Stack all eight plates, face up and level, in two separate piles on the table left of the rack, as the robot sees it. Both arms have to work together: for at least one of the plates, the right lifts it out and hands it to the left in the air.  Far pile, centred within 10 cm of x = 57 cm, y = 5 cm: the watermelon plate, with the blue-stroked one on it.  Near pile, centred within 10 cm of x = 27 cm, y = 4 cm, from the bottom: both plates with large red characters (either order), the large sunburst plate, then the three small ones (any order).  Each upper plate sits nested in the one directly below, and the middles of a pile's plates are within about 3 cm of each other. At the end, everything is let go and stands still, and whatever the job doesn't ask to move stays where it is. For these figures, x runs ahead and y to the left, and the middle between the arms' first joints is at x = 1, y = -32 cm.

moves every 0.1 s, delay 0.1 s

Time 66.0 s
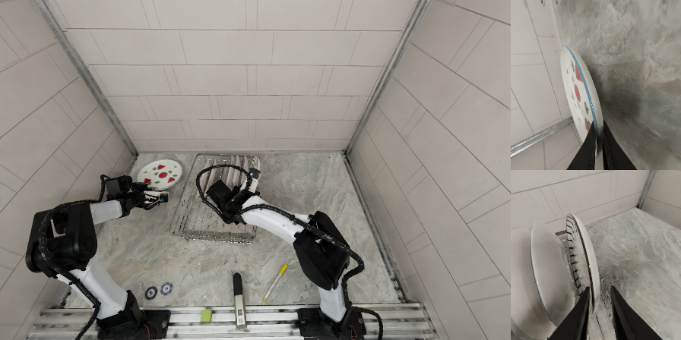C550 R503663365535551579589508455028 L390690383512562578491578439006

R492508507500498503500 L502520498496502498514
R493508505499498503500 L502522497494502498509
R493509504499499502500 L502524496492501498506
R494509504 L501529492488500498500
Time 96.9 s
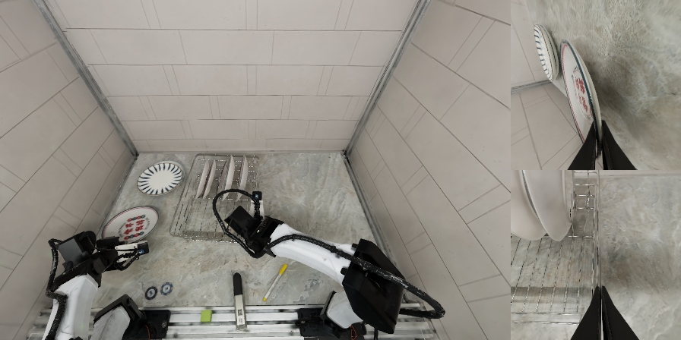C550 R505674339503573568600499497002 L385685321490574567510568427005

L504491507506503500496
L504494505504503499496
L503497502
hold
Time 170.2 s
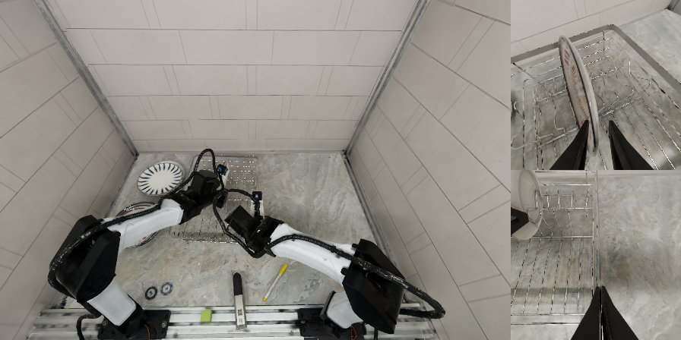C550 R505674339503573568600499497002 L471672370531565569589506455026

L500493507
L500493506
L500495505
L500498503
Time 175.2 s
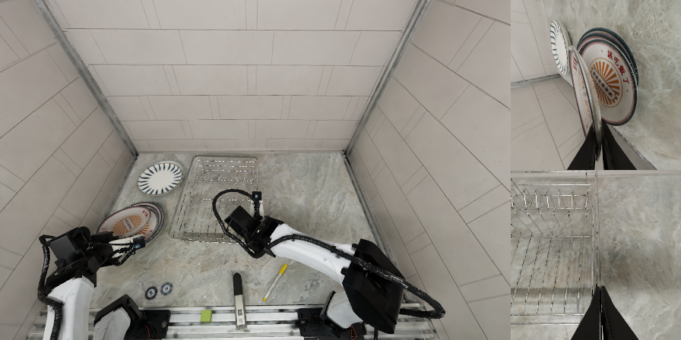C550 R505674339502573568600499498002 L385675322486569571512572432006

L505495505504504500495
L503497503502502500495
L502499501
hold
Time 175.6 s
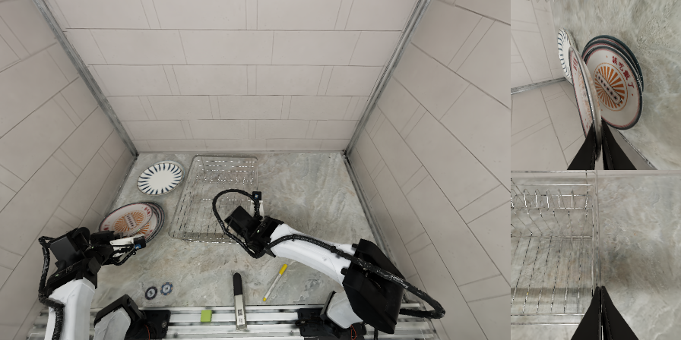C550 R505674339502573568600499498002 L386674323489566574509575434006

hold
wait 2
R501500501500501500532 L500510499502500500495
R501500501500501500532 L500520499505499501495
R500492495500501500522 L501527498507499502495
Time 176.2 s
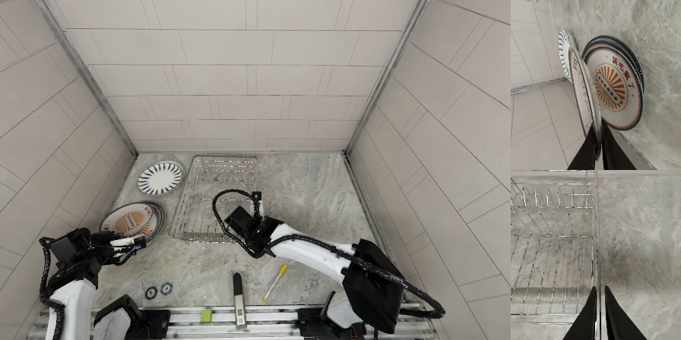C550 R505674338503574568600497498022 L386675323489565575508576435006

R498485489 L500526500509499503495
R500472482501502502500 L496514504509499503495
R503460478502503504500 L493504507508499503495
R511451478503505504500 L494499506505499501495
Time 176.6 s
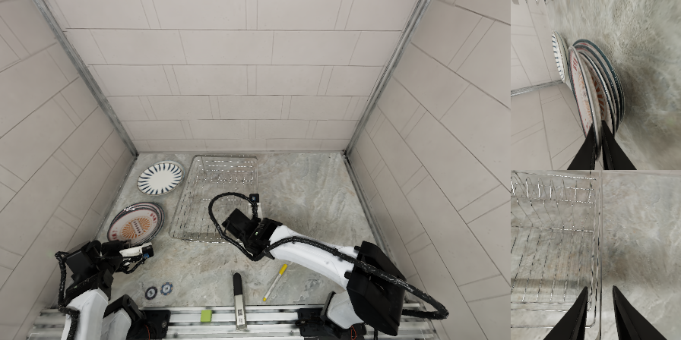C550 R504672334503575566600495502033 L388685322488561578506579439006

R517449479503506503500 L495497505504499501495
R519460483502506501500 L496496503500499500514
R519470487502506500500 L497496501496498499513
R515484493501505499500 L497497499492498498510
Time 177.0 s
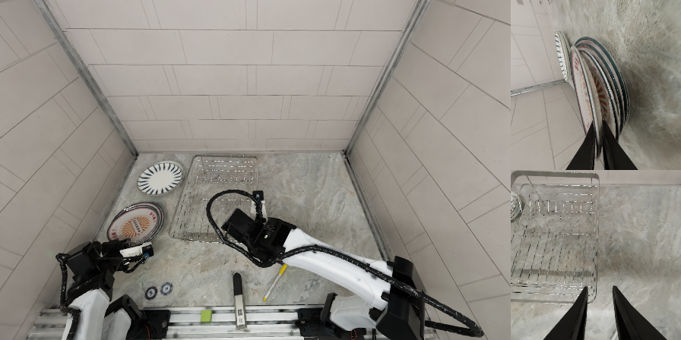C550 R505658328499574567600499502033 L387685323488559580505581441007

R511491497501505500500 L496499498489498498500
R506494501502505501500 L496501494486497498500
R503493502503505502500 L497504490485496498500
R502493503503504503500 L498504483485496498500
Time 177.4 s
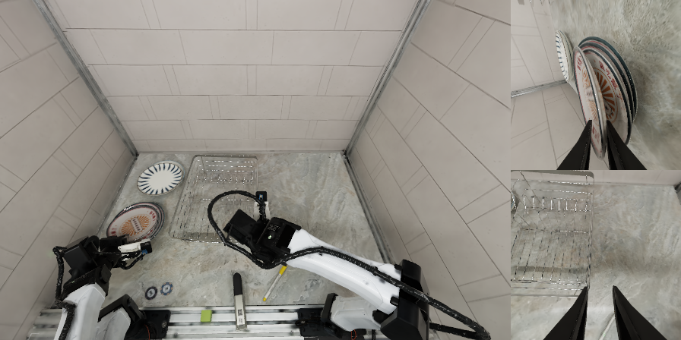C550 R509656325502575566600496501033 L387683324489561578505579439018

R501492504504504503500 L499505477484495498500
R501493503503504503500 L500507470485495498500
R500494503503503502500 L501507465486495498500
R500496502502502502500 L500509463488495499500
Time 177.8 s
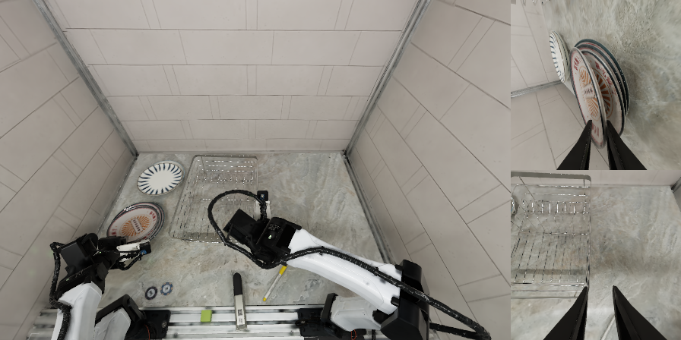C550 R509655326503574567600497498033 L388681321489567573507574433018

L502512464489496498500
L505512473490498497500
L508516480489499495500
L510518484489500493500
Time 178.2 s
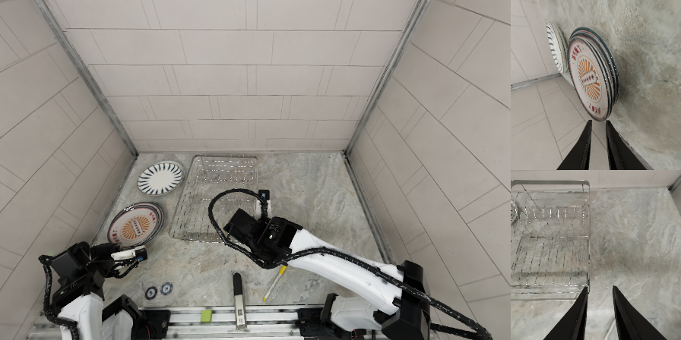C550 R509654326503573568600498497033 L385679315482567573506574433018

L508516486490499494500
L507515487491499494500
L507514487491499494500
L506513488491499495500
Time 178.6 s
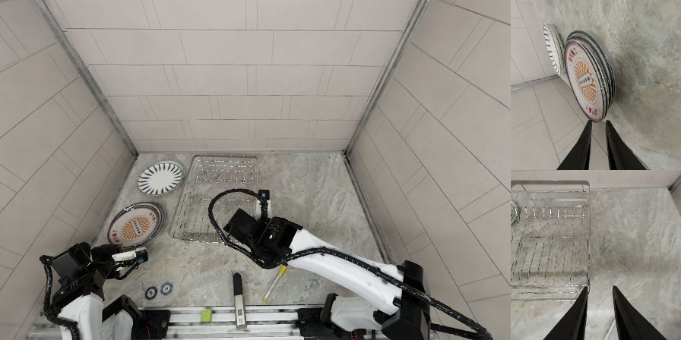C550 R509654326503573568600499497033 L386681314484569571507572431018

L505511490493499496500
L502507493495499497500
L500503495497499499500
L499501497
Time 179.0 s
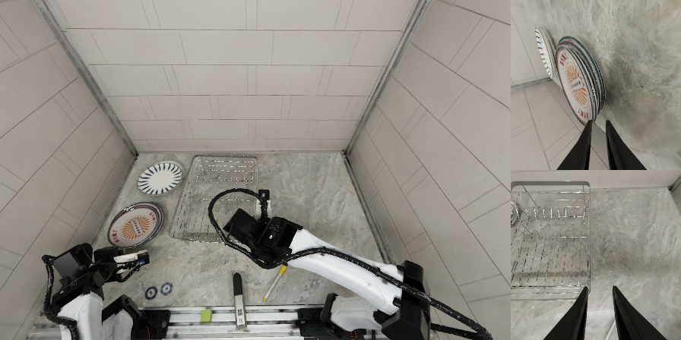C550 R509654326503573568600499497033 L388683312487573567510568427018

R500502499 L498500499
hold
hold
hold
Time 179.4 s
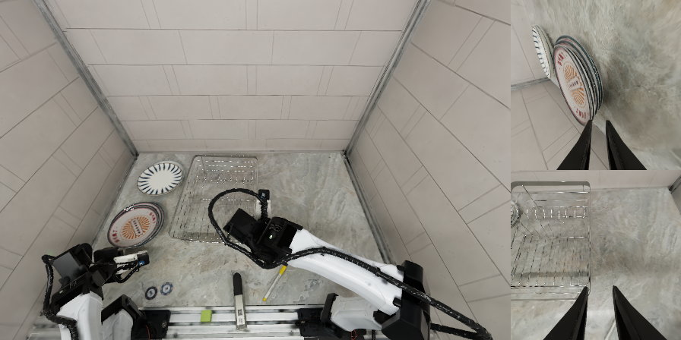C550 R509654326503573568600499497033 L388684311487574566510567427018

L498502503500499500482
L498506507500499500482
L498507510501500500495
L497507513
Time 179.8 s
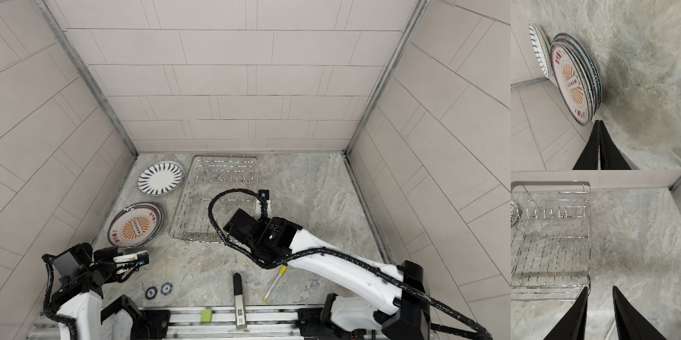C550 R509654326503573568600499497033 L388684311486575565511566426000

L497507514
L498508514
L499508513
L499508512
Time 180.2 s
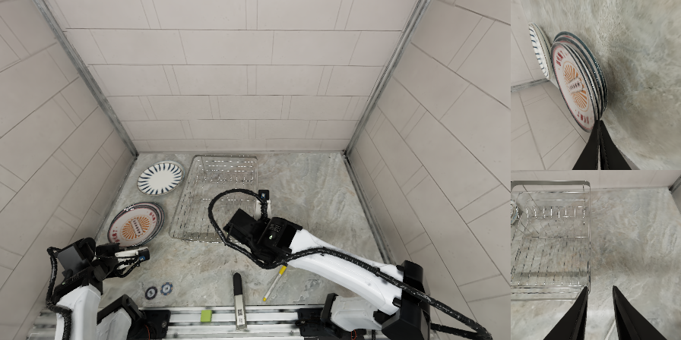C550 R509654326503573568600499497033 L387685315487575565509566426000

L499508512502498500500
L499508512502498500500
L499509512502498500500
L499508511502498499500
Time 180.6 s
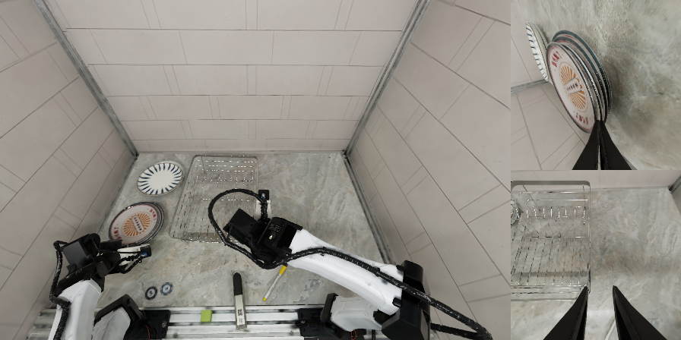C550 R509654326503573568600499497033 L386687318487575564509566425000

L499506508502498499500
L500505504502498499500
L502499498
L503495492
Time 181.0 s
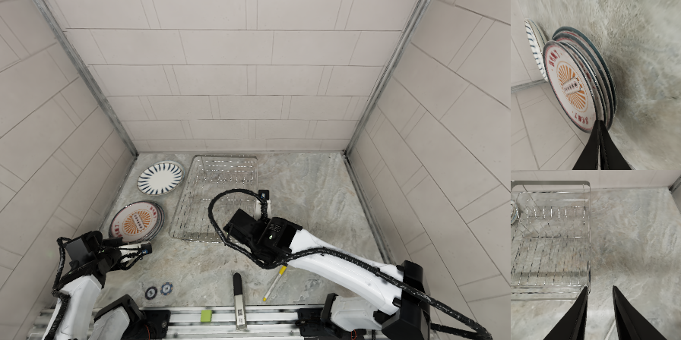C550 R509654326503573568600499497033 L386688320486575565510566425000

L504485489501497499540
L505476488501497498540
L505464489500496498526
L504458488499495497500
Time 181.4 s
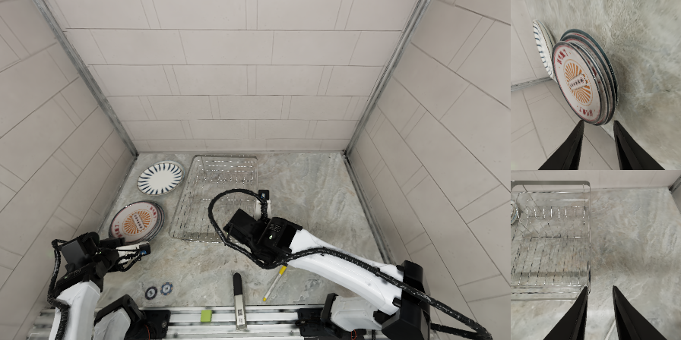C550 R509654326503573568600499497033 L386683319485574566510568427039

L505463487498494497500
L506473486496494496500
L506490488496495495500
L505500491496496495500
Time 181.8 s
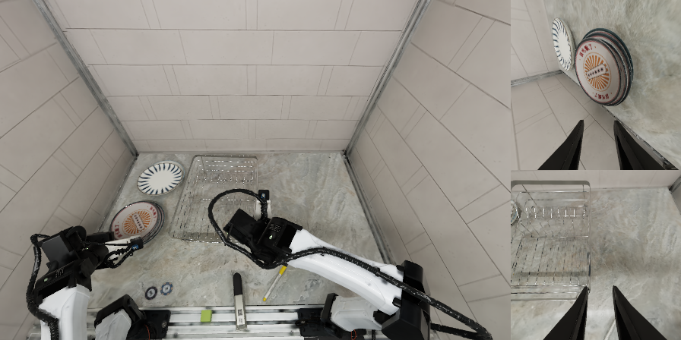C550 R509654326503573568600499497033 L386667317480572567512570429039

L504505494497498496500
L503503496499498497500
L502501498
L502500500
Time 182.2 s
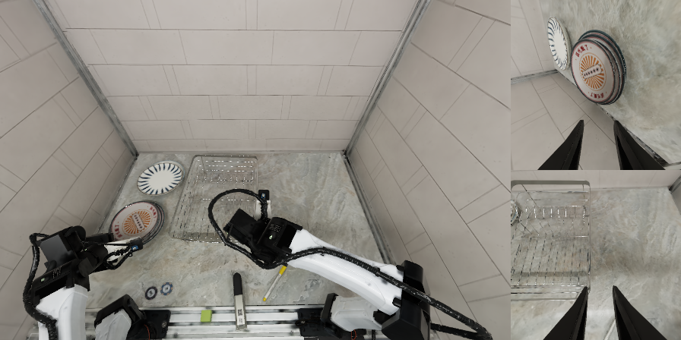C550 R509654326503573568600499497033 L387668315481574564514567427039

hold
hold
hold
hold
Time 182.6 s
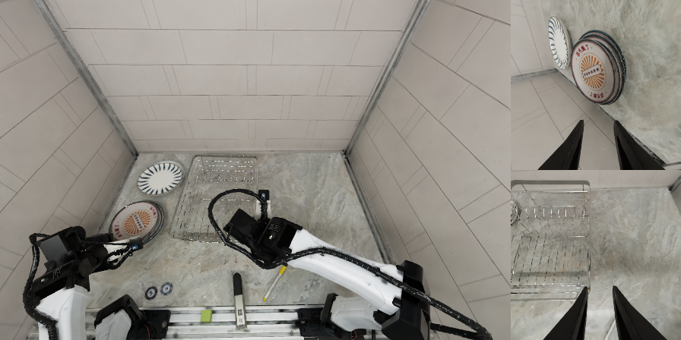C550 R509654326503573568600499497033 L387667315481574564516567428039

hold
hold
hold
hold
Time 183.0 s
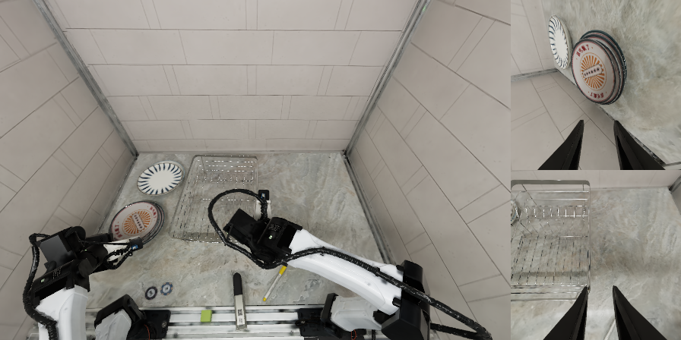C550 R509654326503573568600499497033 L387667315481574564517567428039

hold
hold
hold
hold
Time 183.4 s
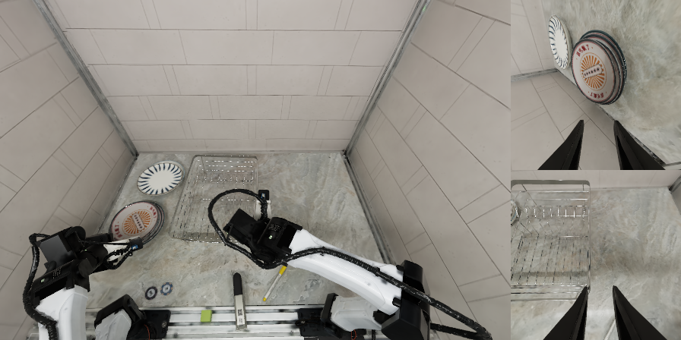C550 R509654326503573568600499497033 L387667315481574564517567428039

done
